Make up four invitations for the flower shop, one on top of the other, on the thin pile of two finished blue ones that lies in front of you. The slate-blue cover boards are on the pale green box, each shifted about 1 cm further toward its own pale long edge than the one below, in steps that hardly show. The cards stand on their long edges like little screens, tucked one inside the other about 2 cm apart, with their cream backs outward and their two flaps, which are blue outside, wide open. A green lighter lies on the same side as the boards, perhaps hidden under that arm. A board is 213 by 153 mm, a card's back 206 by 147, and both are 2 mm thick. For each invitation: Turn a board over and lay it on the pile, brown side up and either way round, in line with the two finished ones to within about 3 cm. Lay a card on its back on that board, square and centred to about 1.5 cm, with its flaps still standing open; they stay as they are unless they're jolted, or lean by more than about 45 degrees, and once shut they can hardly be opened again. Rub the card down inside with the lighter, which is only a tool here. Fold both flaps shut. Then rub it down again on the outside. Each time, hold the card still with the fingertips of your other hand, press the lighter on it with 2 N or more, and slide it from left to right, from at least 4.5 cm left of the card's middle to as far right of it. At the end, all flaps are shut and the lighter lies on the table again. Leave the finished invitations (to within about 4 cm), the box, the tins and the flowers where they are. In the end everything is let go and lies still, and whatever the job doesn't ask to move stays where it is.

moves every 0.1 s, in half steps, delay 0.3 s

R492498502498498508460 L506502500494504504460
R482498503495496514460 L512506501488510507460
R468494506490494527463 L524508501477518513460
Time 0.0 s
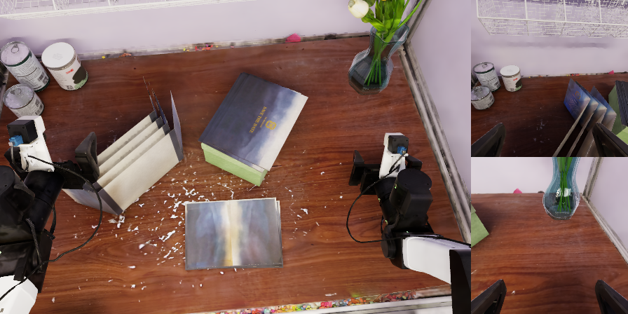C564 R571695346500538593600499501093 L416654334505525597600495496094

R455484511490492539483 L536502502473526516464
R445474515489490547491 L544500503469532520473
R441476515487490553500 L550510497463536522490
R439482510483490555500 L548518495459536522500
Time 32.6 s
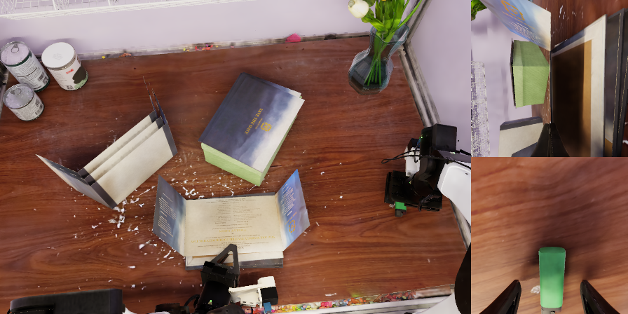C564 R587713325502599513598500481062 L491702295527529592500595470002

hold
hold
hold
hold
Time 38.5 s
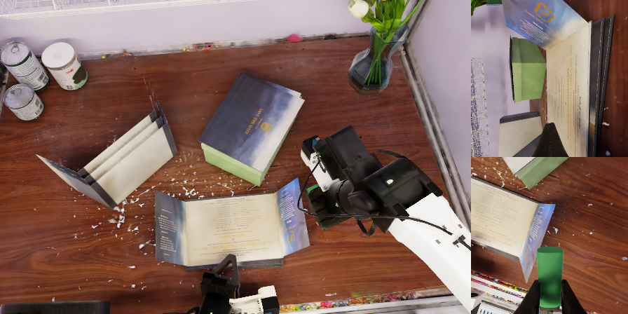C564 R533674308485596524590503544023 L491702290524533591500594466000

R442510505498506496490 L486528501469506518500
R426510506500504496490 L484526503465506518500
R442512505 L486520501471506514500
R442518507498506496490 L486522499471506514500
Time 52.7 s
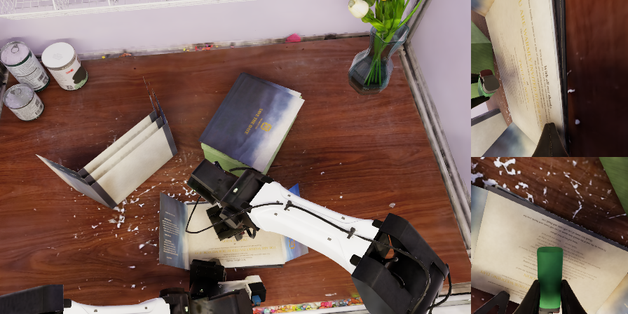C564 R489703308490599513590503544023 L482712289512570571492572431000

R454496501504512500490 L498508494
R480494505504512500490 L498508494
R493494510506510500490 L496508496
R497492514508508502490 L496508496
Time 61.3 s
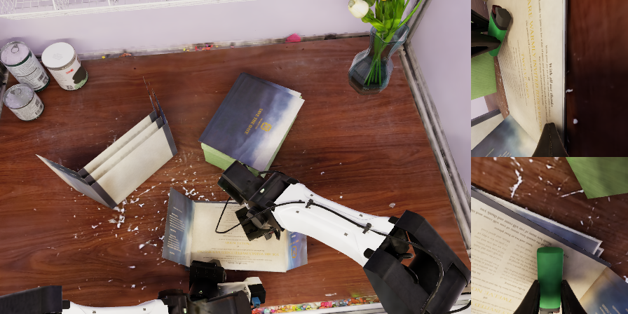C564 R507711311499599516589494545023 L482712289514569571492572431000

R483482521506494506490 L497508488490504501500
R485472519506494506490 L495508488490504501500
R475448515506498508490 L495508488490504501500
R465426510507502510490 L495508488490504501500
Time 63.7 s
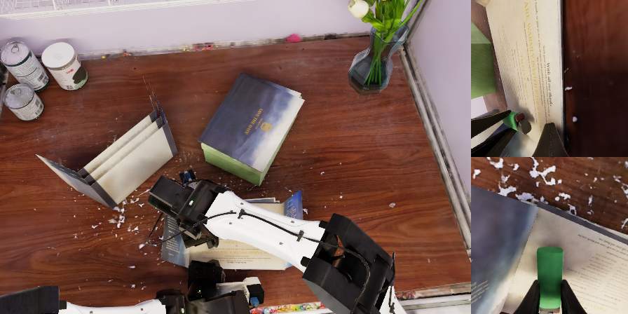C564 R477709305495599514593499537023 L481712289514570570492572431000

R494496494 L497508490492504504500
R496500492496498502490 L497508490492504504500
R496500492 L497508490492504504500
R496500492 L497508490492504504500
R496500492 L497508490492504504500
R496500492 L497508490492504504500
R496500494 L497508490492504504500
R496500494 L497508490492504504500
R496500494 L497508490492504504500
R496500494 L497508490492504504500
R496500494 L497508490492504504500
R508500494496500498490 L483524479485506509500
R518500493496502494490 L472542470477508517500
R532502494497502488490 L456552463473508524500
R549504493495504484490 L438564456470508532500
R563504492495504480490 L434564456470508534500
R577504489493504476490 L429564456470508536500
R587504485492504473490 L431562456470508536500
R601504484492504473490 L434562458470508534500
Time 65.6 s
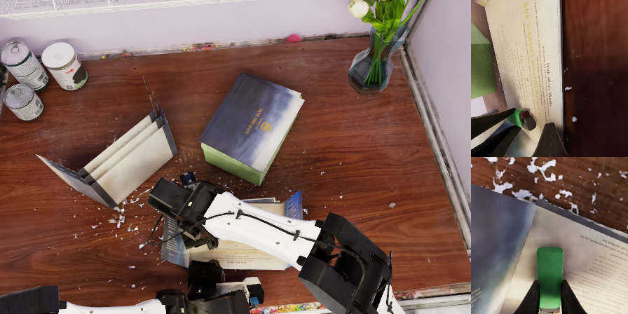C564 R477711305496599514593499536023 L481712289514570570492571430000

R613506485490506471490 L434560458470508534500
R621506483490506469490 L434562458472508534500
R617504487492504471490 L432562458472508536500
R619504489492508471490 L432562460472506536500
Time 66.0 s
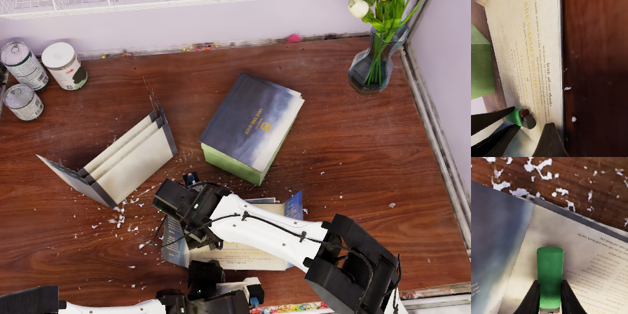C564 R479711304494599515593501536023 L481712288515570570492571430000

R621504489492508471490 L430562460472506536500
R619504491492508471490 L430562460474506537500
R621504491494508472490 L428562460474506537500
R621502493494510472490 L428562462474506537500
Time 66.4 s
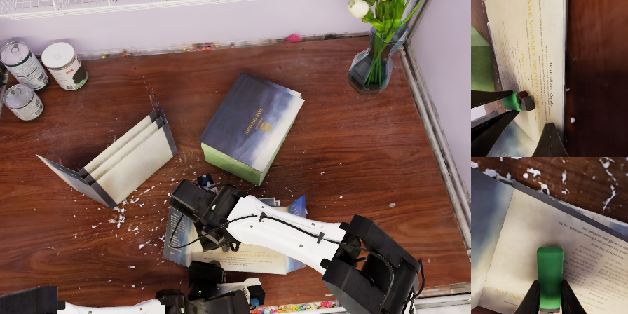C564 R486711303493599513593501536023 L482712288516571569492571430000

R621502493494510472490 L426562462474506539500
R619502495496510472490 L426562462474506539500
R619502495496510472490 L424562461474506539500
R621502495496510470490 L424562461474504539500
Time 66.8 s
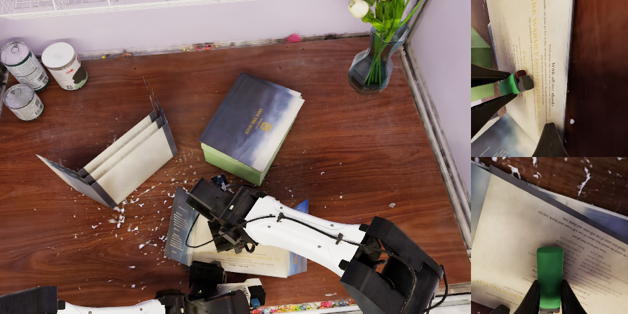C564 R493711303493599512594503534023 L482712288516571569492570430000

R621502495496508470490 L424562461474504539500
R621502495498508470490 L422562461474504541500
R620502497498510472490 L422562461474504541500
R622502497498510470490 L420562463476504541500
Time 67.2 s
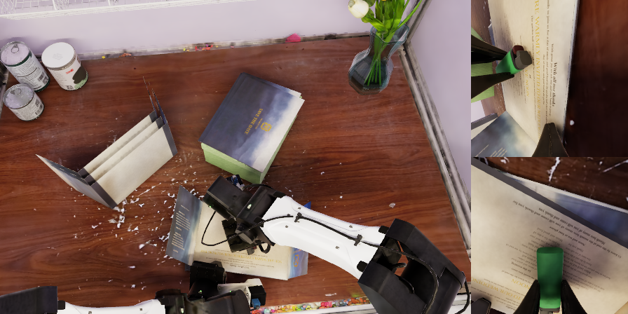C564 R500711302492599511594504533023 L483712288517571569492570429000

R606500496498508470490 L420562463476504541500
R590500495498506470490 L420562463476504541500
R558500501501506478490 L434550470480504535500
R538500504501506484490 L443542475482502529500
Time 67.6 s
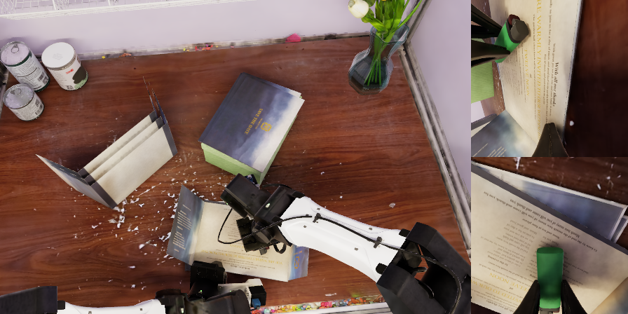C564 R507711302492599510595505531023 L483712288517571568492570429000

R526500508503504488490 L449536479486502525500
R515500511504504492490 L453532481487502523500
R513500511504504492490 L453532481487502523500
R515500511504504492490 L459528484489502519500
R515500511504504492490 L465524486491500517500
R515500513504504492490 L469520488493500516500
R515500513504504492490 L473516490493500514500
R515500513504504492490 L479512491495500512500
R515500511504504492490 L482510493497500510500
R515500511504504492490 L484506495498500508500
R515500511504504492490 L484508495498500508500
R515500511504504492490 L484508495498500508500
R515500511504504492490 L484508495498500508500
R515500511504504492490 L484508495498500508500
R515500513504504492490 L484508495498500508500
R515500513504504492490 L484508495498500508500
R515500511504504492490 L484508495498500508500
R515500511504504492490 L484508493498500508500
R498492528512504501490 L491510489494502506500
R479482545518504507490 L495512484490504503500
R469480554521500509490 L495512482490506503500
R458476564523494511490 L497512480488506501500
R452476569523490511490 L493514482488506503500
R450476571523486511490 L491514483488506503500
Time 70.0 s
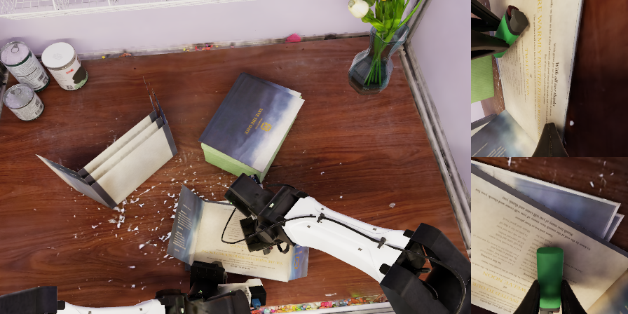C564 R508711302492599510595504532023 L483712288517571568492570429000

R452476569523486511490 L491514483488506501500
R456478566521484511490 L489514485490506501500
R456478566519484509490 L489514485490506503500
R458478566519482509490 L487514487490506503500
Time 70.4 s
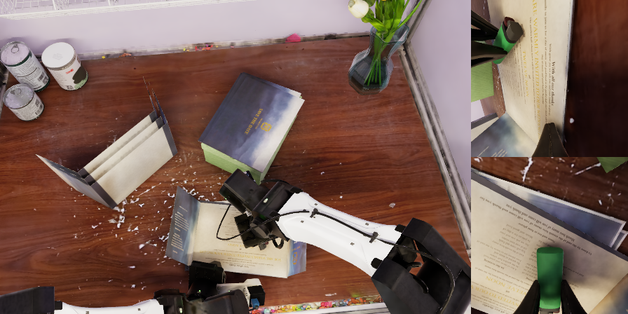C564 R505711305492599511593504537023 L482712288517571568492570429000

R458478564519482509490 L487514489490506503500
R462480560517482509490 L487514489490506503500
R469480554517488509490 L489514487490506505500
R473480548515494509490 L491514487490506505500
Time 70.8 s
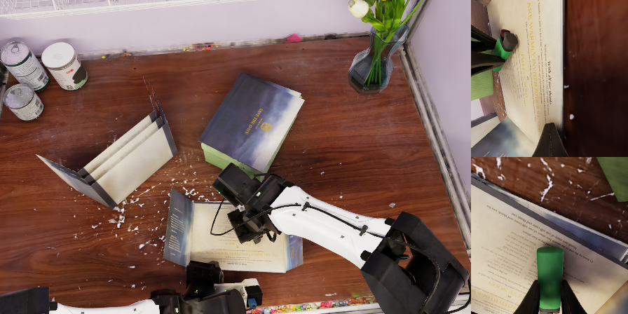C564 R501711308490599512589503545023 L481712288518571568493570429000

R486484537514498505490 L489512489492504506500
R494488532510498503490 L486512491494504508500
R499478522506498502490 L490506497498502506500
R501470514504498502490 L494500504502500502500
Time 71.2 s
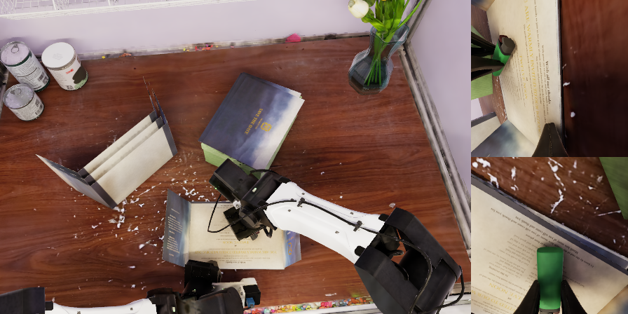C564 R499711310489599512586503550023 L480712288518571568493570429000

R493446514506504502490 L492502504
R483422513510510505490 L492502504
R453418509512520505490 L494500504
R430422504514528507490 L494500504
R418434497514532507490 L492500504
R420454495512536505490 L494500504
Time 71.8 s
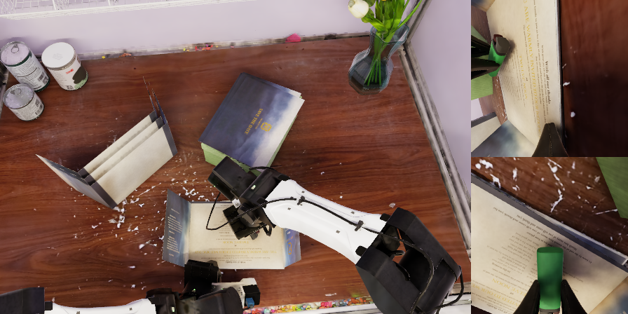C564 R499708310490599511587503549023 L480712288519571568493570429000

R426464498510540503490 L492502504
R426464502512540503490 L494500504
R436474506512536503490 L492502504
R449482507512532503490 L494500504
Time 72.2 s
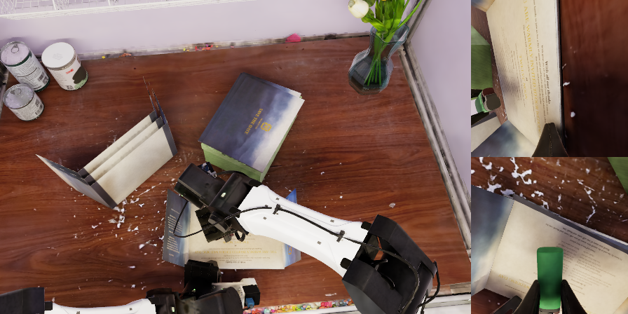C564 R484703307489598515592504540023 L480712288519571568493570429000

R475490515512526503490 L492500504
R489492519512518503490 L492500504
R495488524512512505490 L494500504
R494490526512508505490 L494500504
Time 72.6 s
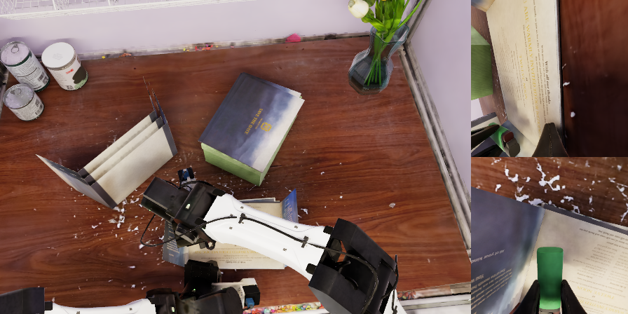C564 R473705304492598517596503528023 L480712288519571568493570429000

R499498518510506503490 L492502504
R501500514506504500490 L494500504
R501496512506504500490 L494500504
R499490512506502500490 L492500504
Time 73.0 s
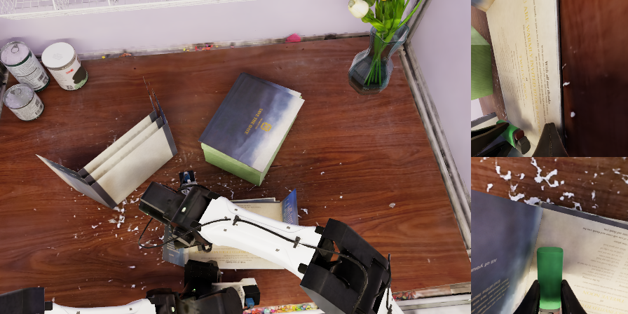C564 R473708303493598517597503523023 L480712288519571568493570429000

R499488510 L492500504
R500490506504502500490 L494500504
R502496504 L494500504
R504500500502502498490 L494500504
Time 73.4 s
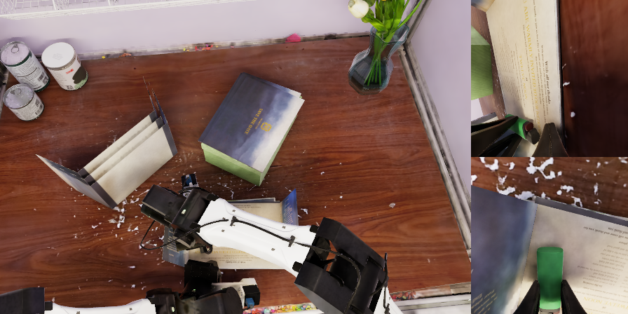C564 R474711303495599516597501523023 L480712288519571568493570429000

L492500504
R504500500 L492500504
L494500504
L494500504
L494500504
L494500504
L494500504
L494500504
L494500504
R506496506 L479522487489502511500
R509490511506502496490 L462544472481506521500
R509490511506502496490 L462546470479508523500
R515492511506500494490 L448558461474508529500
R521492511504502492490 L435568452468510534500
R529492510505502490490 L431570452470510536500
R535494510505502488490 L429570454470508536500
R542494508505502486490 L429568454470508538500
R548496507503500482490 L425568453470508540500
R554496505503500480490 L425568453470508540500
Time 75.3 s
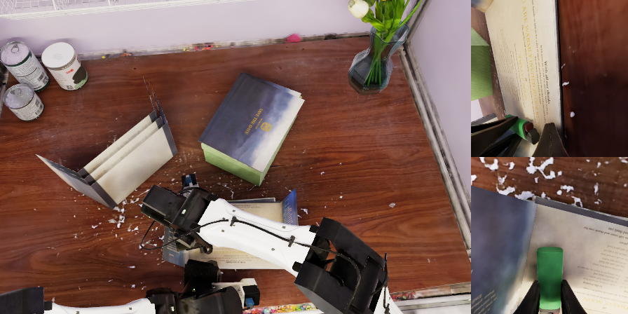C564 R474711303495599516597501523023 L480712288519571567492570429000

R560496504503500476490 L423568453470508540500
R568498504501500476490 L423568453470508540500
R574498502502500474490 L423568453470508540500
R580498503502502472490 L423568453472506540500
